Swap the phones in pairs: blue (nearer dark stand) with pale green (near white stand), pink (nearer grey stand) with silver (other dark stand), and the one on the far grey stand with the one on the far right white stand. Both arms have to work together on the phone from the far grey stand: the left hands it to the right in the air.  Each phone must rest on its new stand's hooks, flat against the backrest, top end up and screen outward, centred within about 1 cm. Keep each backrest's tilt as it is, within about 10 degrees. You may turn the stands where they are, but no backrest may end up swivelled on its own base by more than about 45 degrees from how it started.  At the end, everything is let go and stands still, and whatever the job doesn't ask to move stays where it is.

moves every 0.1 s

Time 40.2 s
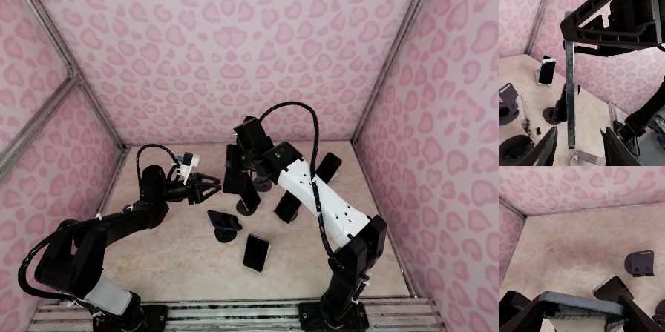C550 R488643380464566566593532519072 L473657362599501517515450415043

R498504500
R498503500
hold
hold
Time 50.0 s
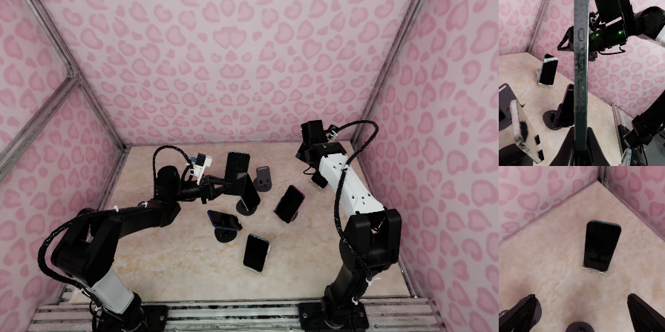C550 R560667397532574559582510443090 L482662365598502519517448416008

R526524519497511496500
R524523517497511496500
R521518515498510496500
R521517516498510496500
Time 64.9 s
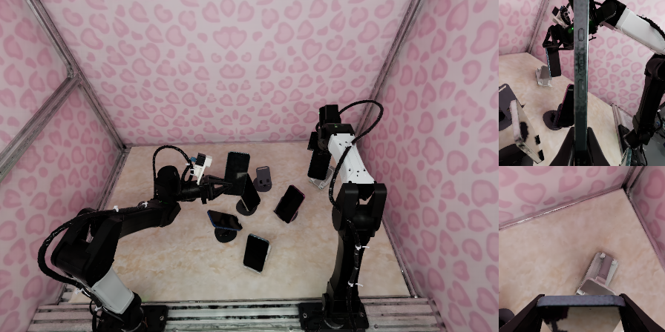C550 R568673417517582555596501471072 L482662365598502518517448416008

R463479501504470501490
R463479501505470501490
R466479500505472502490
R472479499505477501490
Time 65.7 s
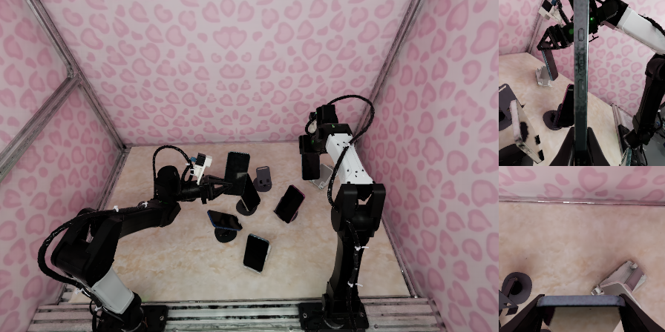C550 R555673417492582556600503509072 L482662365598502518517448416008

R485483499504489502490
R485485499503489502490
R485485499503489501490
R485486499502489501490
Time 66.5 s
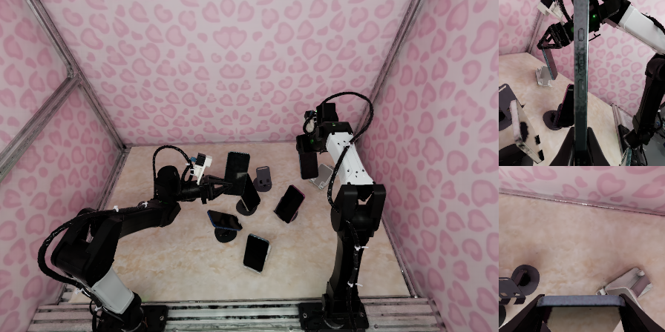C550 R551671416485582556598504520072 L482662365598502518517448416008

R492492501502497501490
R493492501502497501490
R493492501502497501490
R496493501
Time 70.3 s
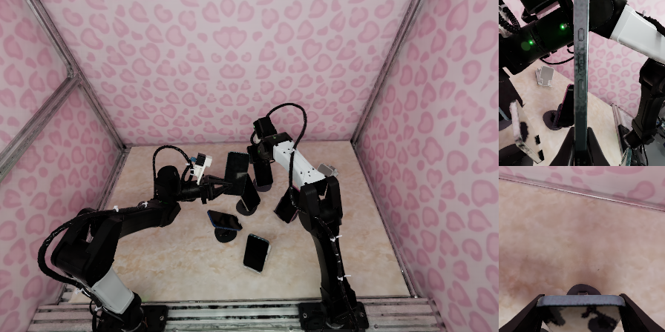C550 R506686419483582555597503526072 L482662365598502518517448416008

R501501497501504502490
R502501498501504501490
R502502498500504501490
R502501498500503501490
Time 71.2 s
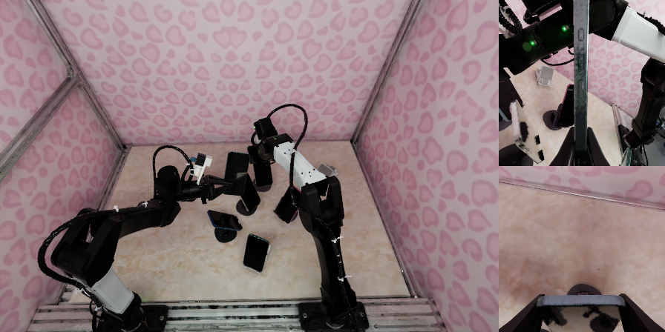C550 R507686418483581556597504524072 L482662365598502518517448416008

hold
hold
hold
hold
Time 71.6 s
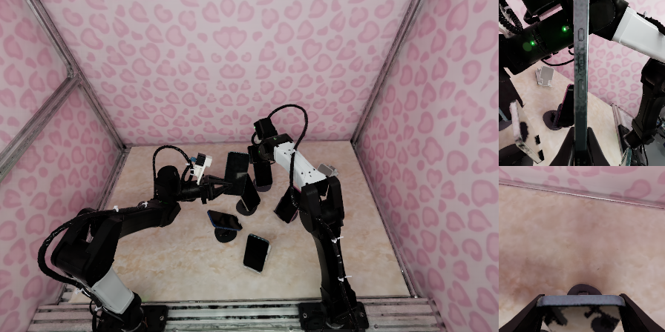C550 R507686418484581556597504523072 L482662365598502518517448416008

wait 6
R501501498
R502500496
R504500492
R505500489
R507501485
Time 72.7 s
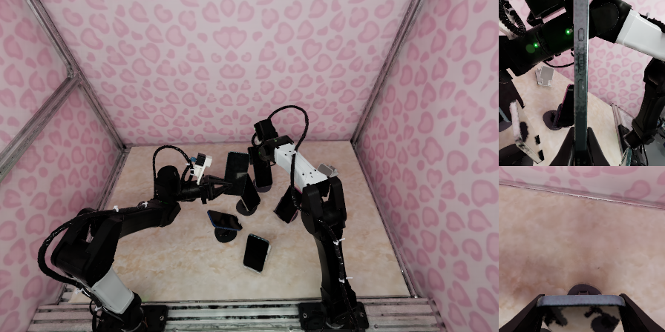C550 R507686417483580557597504523072 L482662365598502518517448416008

R509501483
R511501482
R511501483
R509500488
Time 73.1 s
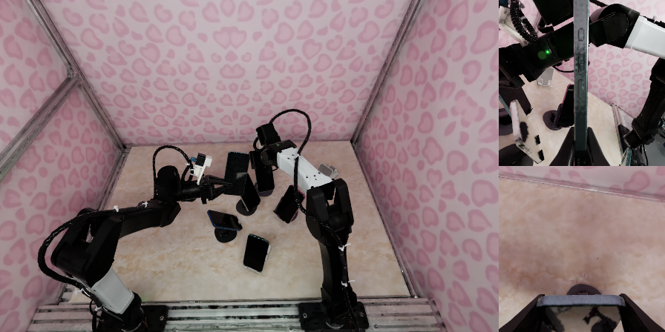C550 R509686412483581557597504523072 L482662365598502518517448416008

R508500490
R508500491
R509500490
R509500490
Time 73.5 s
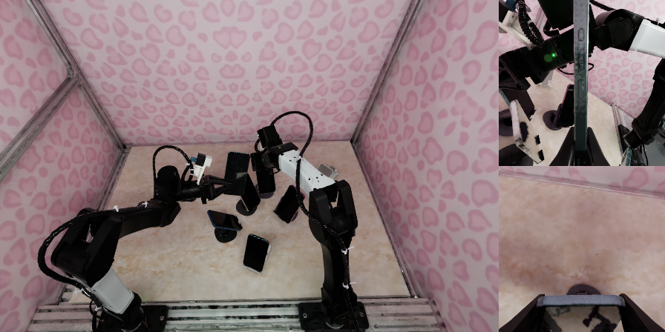C550 R510686409483580557597504523072 L482661365598502518517448416008

R508500490
R507501493
R506501496
R505500499
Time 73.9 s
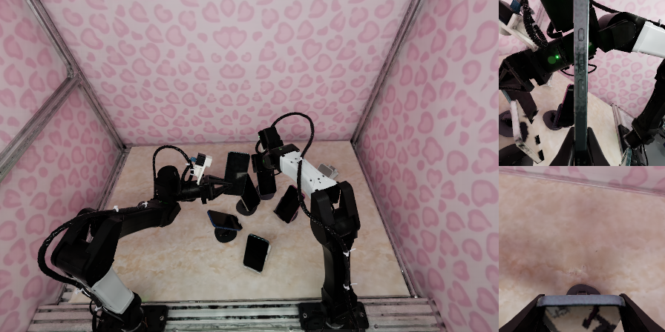C550 R510686408483580557597504523072 L482661365598501518517448416008

R505500500
R505500500
R505500500
R505501500
R505500500
R504500500
R504500500
R502500500
hold
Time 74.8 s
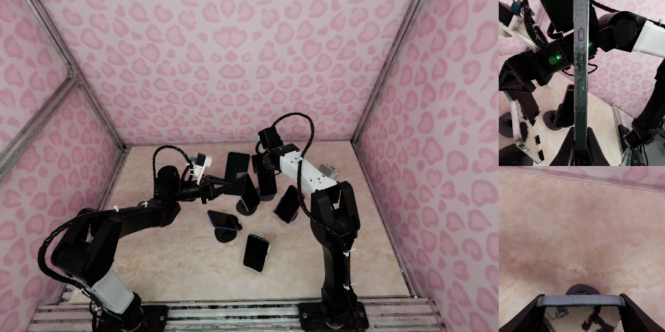C550 R510686407483582555597504523072 L482661365598501518517448416008

R500499502
R499498503
R499498504
R499498504
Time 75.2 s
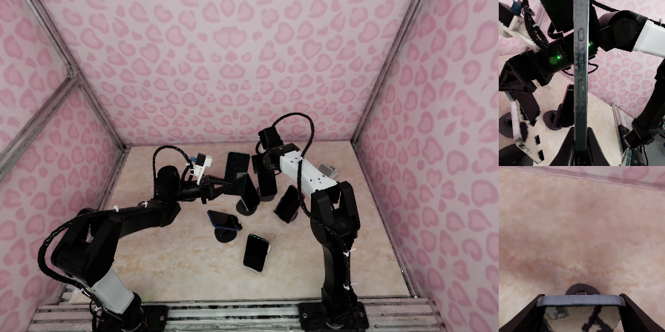C550 R511686407484582555597504523072 L482661365598501518517448416008

R499498504
R499499504
R499500503
R499499503
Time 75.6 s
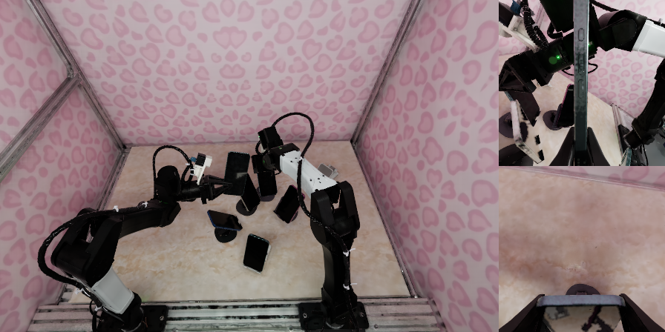C550 R511686407484582555597504523072 L482661365598501518517448416008

R499498503
R499498503
R500498503
R500498503
R500499502
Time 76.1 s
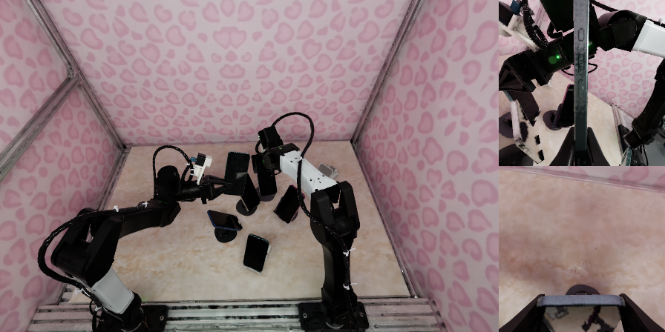C550 R510686407483582555597504523072 L482661365598501518517448416008

hold
hold
hold
hold
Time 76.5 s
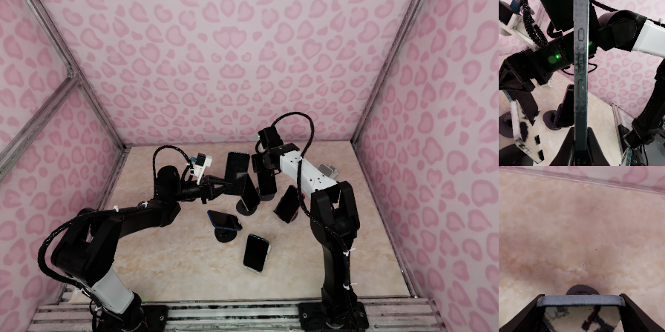C550 R510686408483581556597504523072 L482661365598501518517448416008

hold
hold
hold
R500501499500500500520
R500501499500500499520
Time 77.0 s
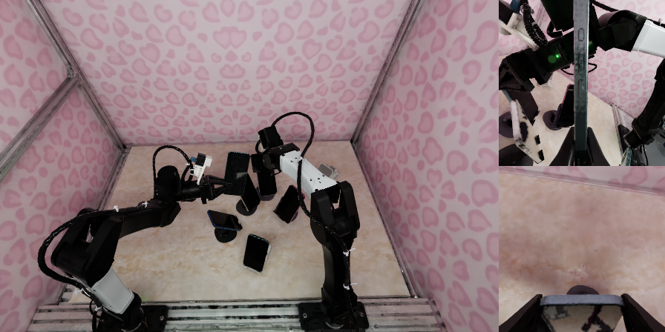C550 R510685408483581557597504523083 L482661365598501518517448416008

R500501499500500499514
R501503496
R501504496
R501504496
R502498491
R503493486497500499500
R504488480497500499500
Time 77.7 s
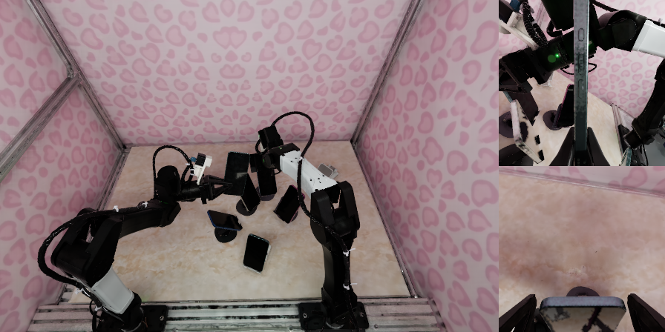C550 R510685408483581556597504524090 L482661365598501518517448416008

R506481476497500499500
R512473472
R517471470498501502500
R523470463498502504500
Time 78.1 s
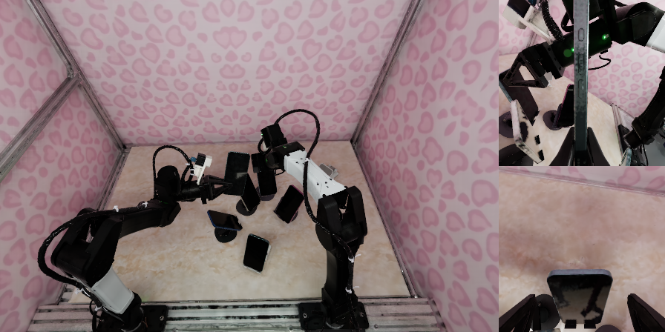C550 R513678402483581556597504523090 L482661365598501518517448416008

R527470458499502505500
R528466450498503506500
R523460446498504507500
R509454443497504508500
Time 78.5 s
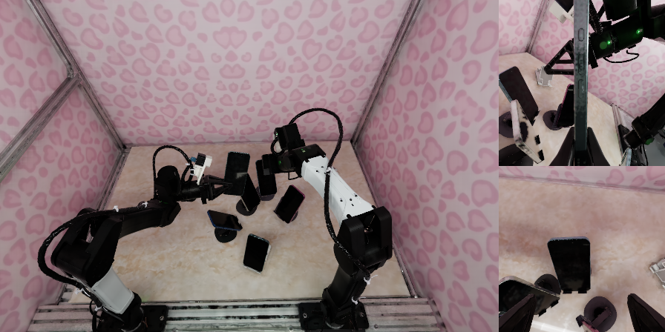C550 R521666390481579558597509521090 L482661365598501518517448416008

R499455439495505508500
R490458441493505507500
R484458444493506507500
R480459454494507506500
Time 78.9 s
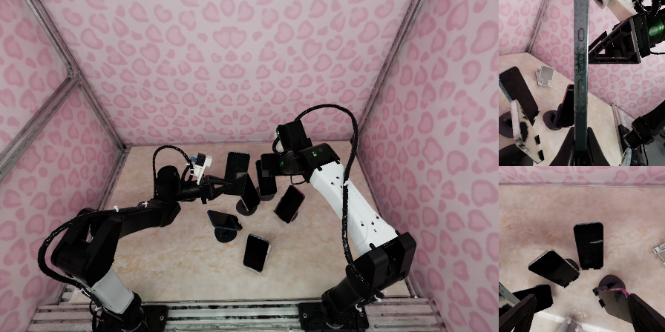C550 R516650375475578557597517519090 L482661365598501518517448416008

R482464460494508505500
R478473472495509504500
R474482482495509502500
R471491491494509501500
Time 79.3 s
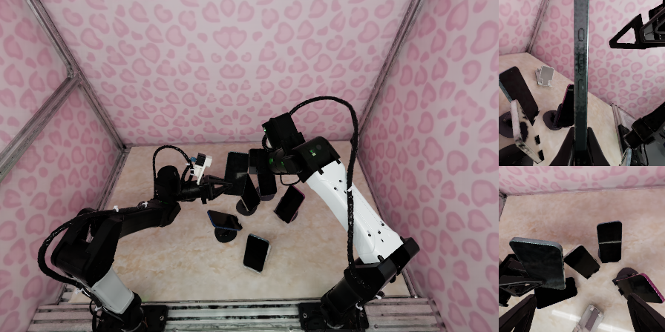C550 R506637367471576558596523517090 L482661365598501518517448416008

R472499497494509499500
R478500499495509499500
R483500499496508499500
R488499499497508499500
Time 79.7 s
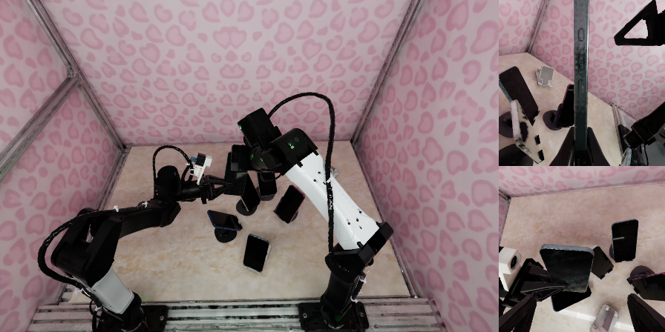C550 R496636368473578557596525513090 L482661365598501518517448416008

R492500499498507499500
R494502499498506498500
R495503499498505498500
R495502500498504498500
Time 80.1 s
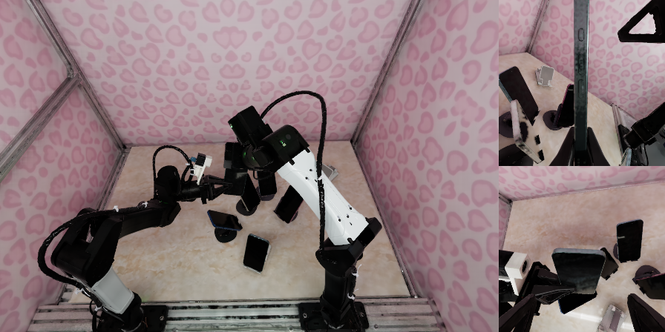C550 R492635368474578557596525510090 L482661365598501518517448416008

R495503500498504498500
R495503500499504498500
R495504499499504498500
R497504499499503498500
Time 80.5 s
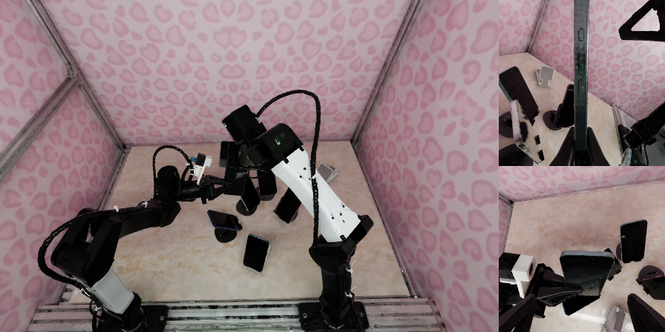C550 R489634369474578557596526509090 L482661365598501518517448416008

R500503499499503498500
R502503499499503498500
R503504499499503498500
R503504499499503498500
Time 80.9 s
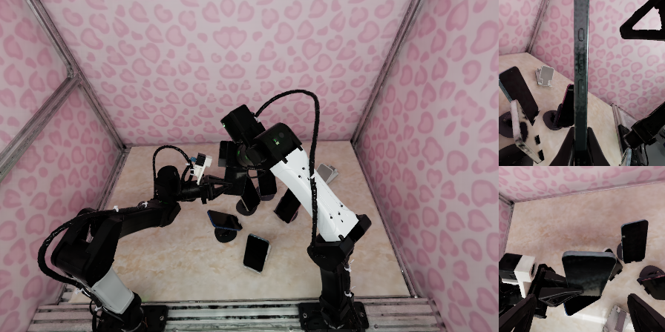C550 R489634369474578557596526509090 L482661365598501518517448416008

R502505499499503498500
R502504499499502498500
R501504499
R501502500
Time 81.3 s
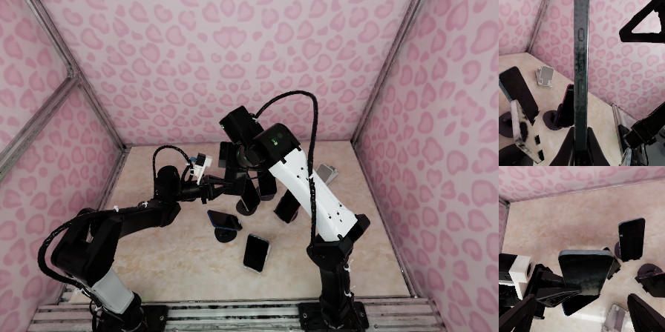C550 R489635369476579557597524507090 L482661365598501518517448416008

hold
hold
hold
hold
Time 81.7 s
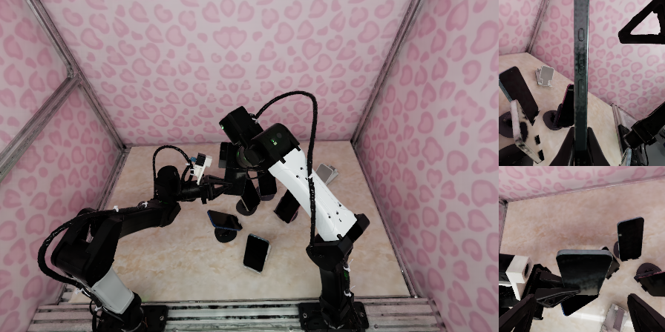C550 R490635369477579557597524506090 L482661365598501518517448416008

hold
R500500504501501502500
R500502509502502503500
R498507514502502505500
R497509517503502506500
R499505515503502507500
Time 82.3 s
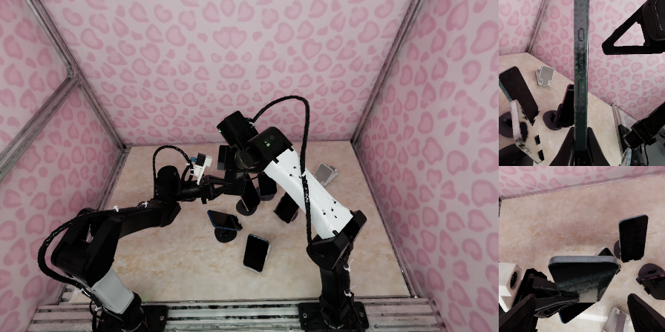C550 R488642372479580556597522504090 L482661365598501518517448416008

R500498511503501507500
R499494508503500508500
R497496507503500507500
R498496505502500506500
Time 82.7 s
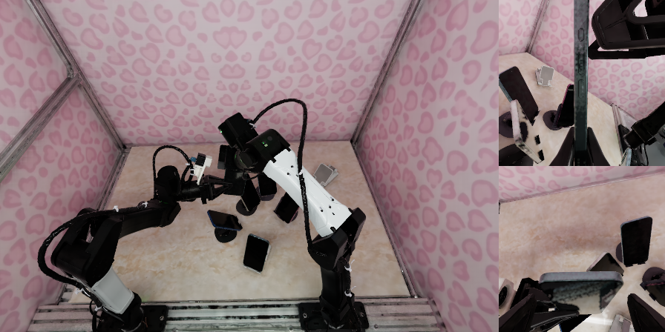C550 R488645375478580556597524503090 L482661365598501518517448416008

R498497505502500506500
R498497505502500506500
R499500505501499505500
R499498504501499505500
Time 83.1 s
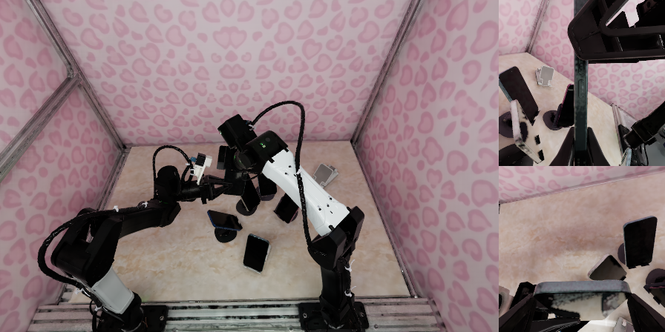C550 R487647376478579557597525503090 L482661365598501518517448416008

R499497503501499503500
R498499503
R497502502501498500500
R497503502
R498503503
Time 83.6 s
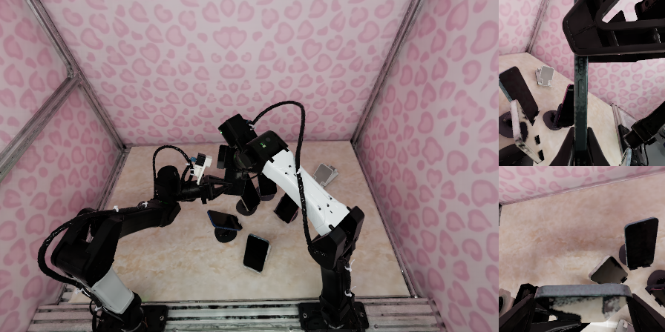C550 R487647377477579557597526503090 L482661365598501518517448416008

R499503504
R500503503
R499503503
R499503503
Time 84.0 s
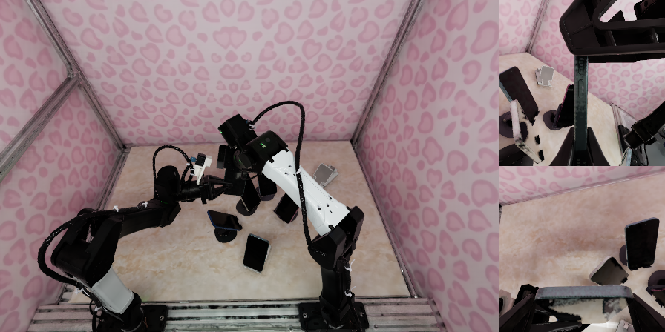C550 R486647377477579557596526503090 L482661365598501518517448416008

R499502502
R499502501
hold
hold
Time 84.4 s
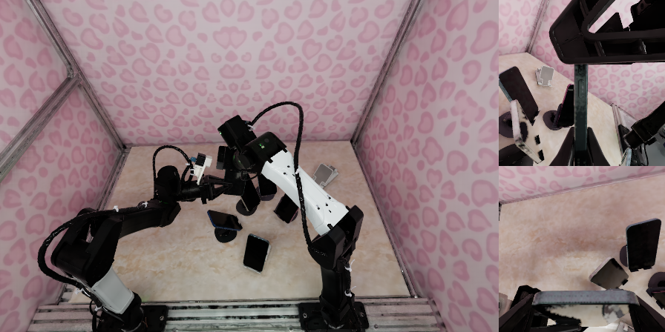C550 R486648377477579557597525504090 L482661365598501518517448416008

R500498499
R500498499
R500498499
R501498499
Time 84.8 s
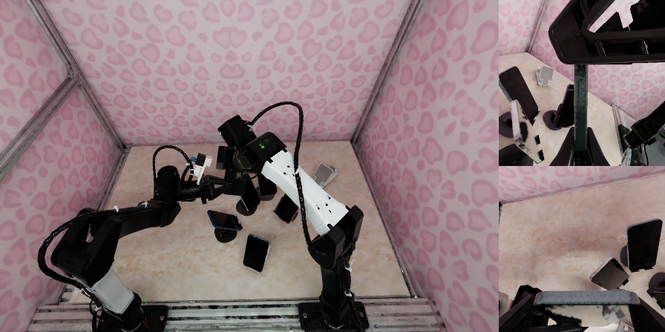C550 R486648377476579557597526505090 L482661365598501518517448416008

R501498499
R501498499
R501498500
R501498500
R501498500
R501498500
R501498499
R501498499
R501498499
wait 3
R501498500500501500493
R501498499500501500493
R501498500500500500486
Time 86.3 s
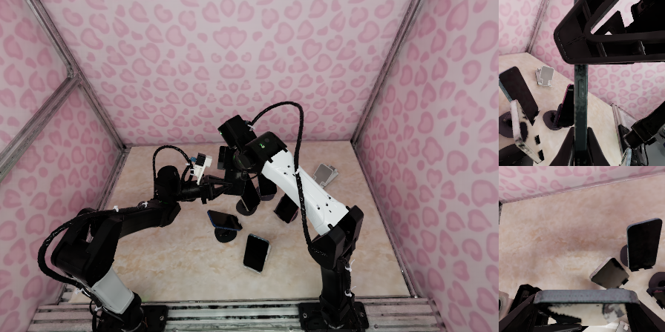C550 R486648377476579557597526505082 L482661365598501518517448416008

R500499500501500500486
R500499500501500500486
R498498500501500501486
R498498501501500501487
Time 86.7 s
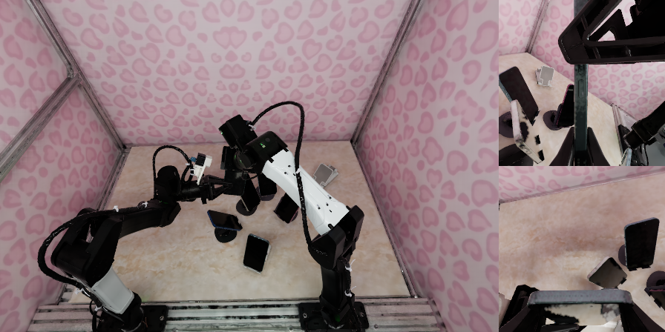C550 R487648377477579556597525504071 L482661365598501519517448416008

R499498501501500501493
R498498501501500501493
R499498501501500501493
R499498501
R499498501
R499498501
R499498501
R499498501
R499498501
R499499501
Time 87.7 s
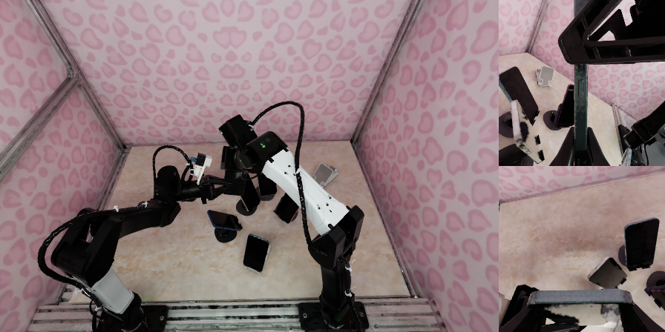C550 R487648377477579557597525504071 L482661365598501519517449416008

R499499501
hold
hold
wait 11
L500500500500500500537
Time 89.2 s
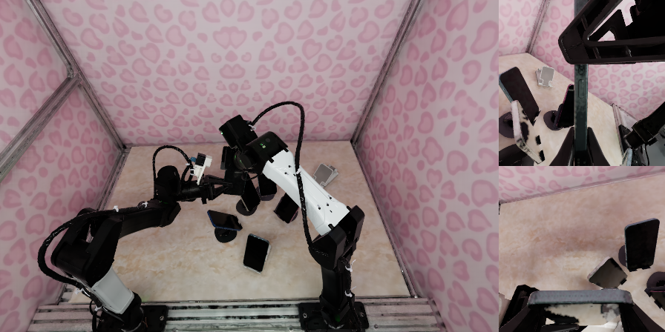C550 R487648378477579557597525504071 L482661365598501519517449416013

L500500500500500500537
L500501500500500501524
R503503496
R504505496497500498490
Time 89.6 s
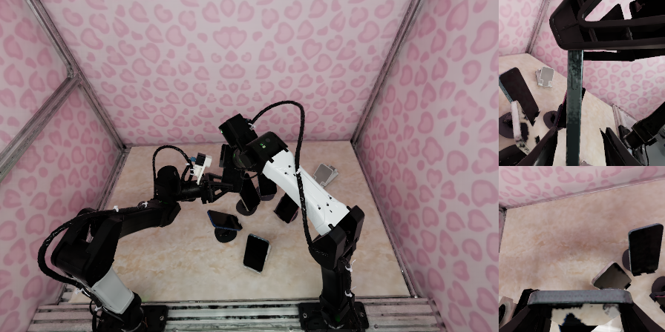C550 R486647379475577559596528505071 L482661365598501519517449416043

R504505496497500498490
R510501497498500499490 L492501498
R516497498498501501490 L484500497
R520496500 L478499492
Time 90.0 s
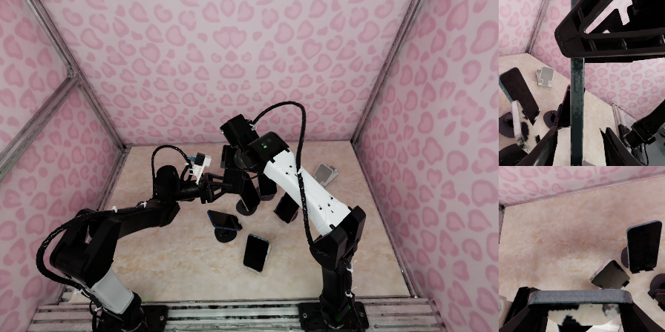C550 R487647378475578558596528504071 L480660365598501519517449415043

R524494503500502502490 L473501490499502500500
R523499508500503500490 L473506488497502501500
R520504511500503498490 L474509488495503501500
R518509517500504496490 L487513493492499504500
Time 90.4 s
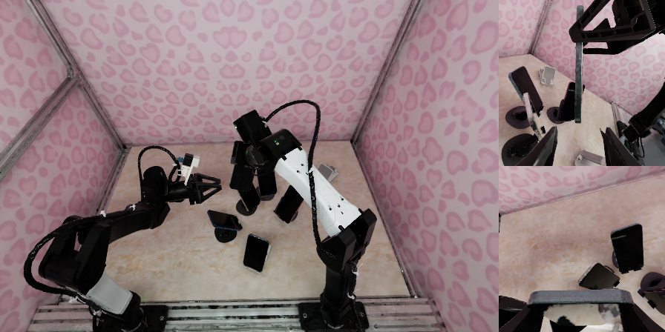C550 R495646380477578559596529498071 L472660364598501519517449415043

R518513520499505495490 L500515498489495507500
R524515525499508494490 L518518500493493511500
R530518530498511493490 L530519503498492515500
R535520533498514493490 L539516503505493516500
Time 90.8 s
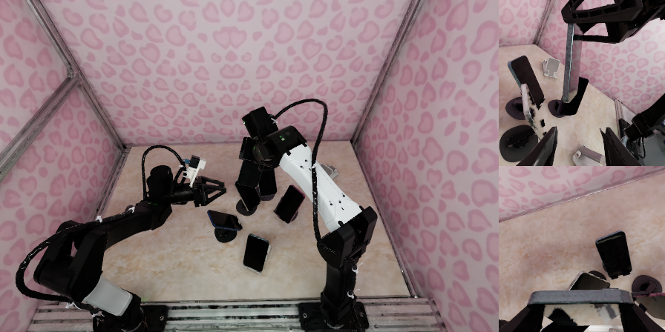C550 R503648386484579560596527490071 L478662362597511522524448418043

R539519533498515494490 L540515503508494517500
R539518529498515495490 L537515503509494517500
R540516527498515495490 L534518505507493517516
R540517526498515494490 L532522507505491518516
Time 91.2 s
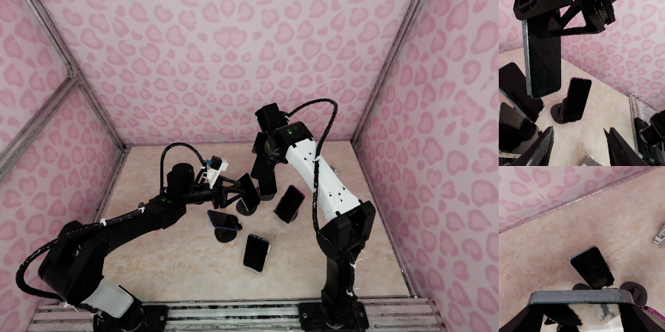C550 R515652394495580560594524476071 L492662361594521526532461414055

R541518526497515494490 L531527509503490519509
R532516519497512494490 L521527509501491516500
R533517518497512494490 L521526509501491516516
R536518517497513494490 L523525508501491516516
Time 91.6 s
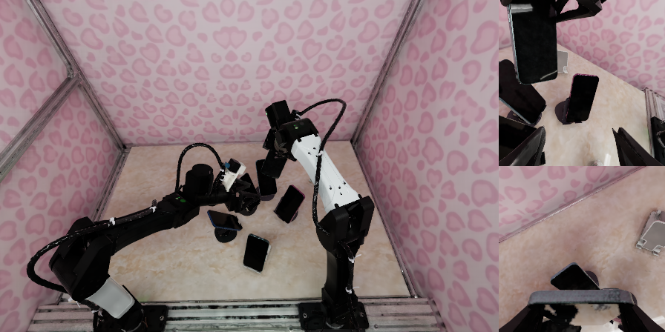C550 R525655399505581559591521464071 L501666361589533532542469415071

R542520519497514494490 L529523508502491517508
R536518517497512494490 L524521504502493514500
R537519516497512493490 L522523505502492515516
R537520515497512493490 L522524507502491516516
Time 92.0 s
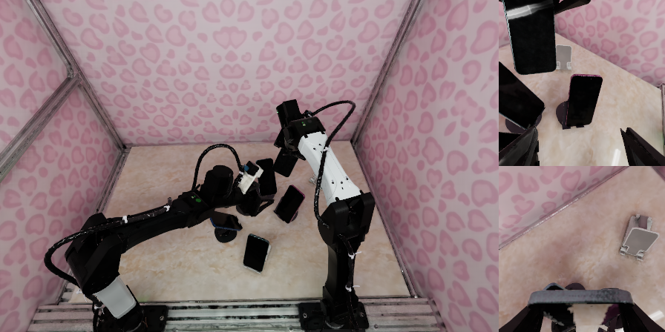C550 R537659403514582556587517453071 L510668361583542537549478416086

R542522516497514493490 L529523507503490518509
R536519514497512494490 L522522504502493515500
R539520512497512493490 L518523504502492515500
R540520511497512493490 L516524506502492515500
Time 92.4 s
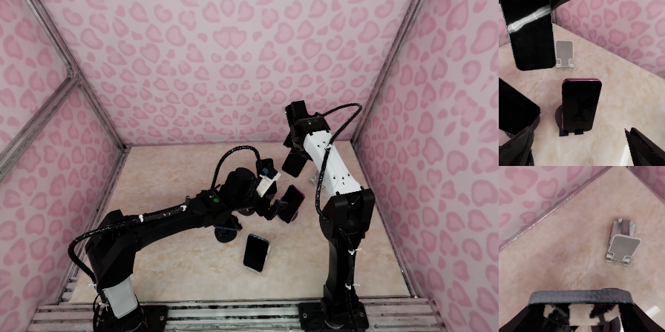C550 R547663406523582552582513444071 L520671360576550542555487417090

R544521510497513493490 L522523507502491516500
R538521509497511493490 L517521504502493513500
R536524506496511493490 L512521501501494512500
R532525504496510493490 L506521503501494511500
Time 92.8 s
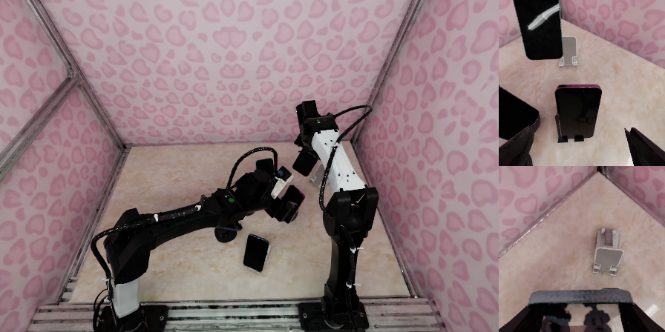C550 R558665407530582549576511436071 L527673360569556547559494420090

R532526503495510493490 L507518505501495510500
R531526502495509493490 L507517504501496509500
R527524502495508494490 L506517502500497508500
R523522501495506494490 L503516501500497506500
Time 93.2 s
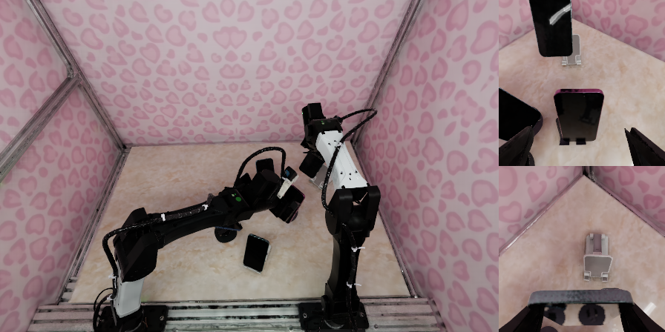C550 R565668407535581546572508431071 L529674361564558549562499421090

R519520502495505494490 L500515502499497505500
R518521501495505495490 L499514502499498504500
R518521501495505495490 L500513502499498503500
R518522500494505495490 L500512502500498503500
